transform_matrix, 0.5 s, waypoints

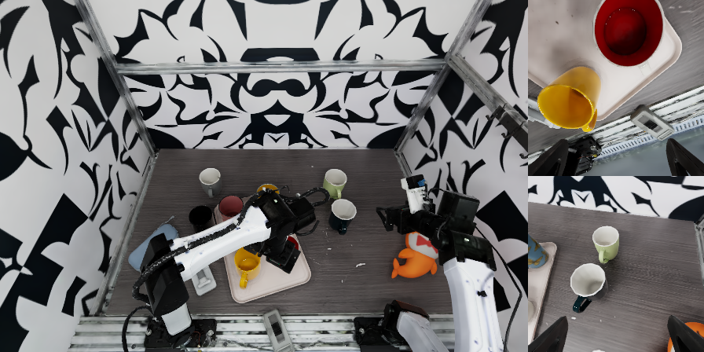R 274 -313 251, 78 21 -59, 25 -97 -2, 94. L 157 43 174, -2 3 -100, -49 -87 -2, 93. Camera -119 64 893, 62 -1 -78, -1 -100 0
right matrix: 0.578 0.248 0.778 0.274 0.131 -0.969 0.212 -0.313 0.806 -0.020 -0.592 0.251; gripper: 0.094
left matrix: 0.870 -0.493 -0.016 0.157 -0.493 -0.870 0.031 0.043 -0.029 -0.019 -0.999 0.174; gripper: 0.093

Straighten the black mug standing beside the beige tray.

left matrix: 0.905 -0.423 -0.035 0.268 -0.422 -0.906 0.039 0.205 -0.048 -0.020 -0.999 0.173; gripper: 0.068
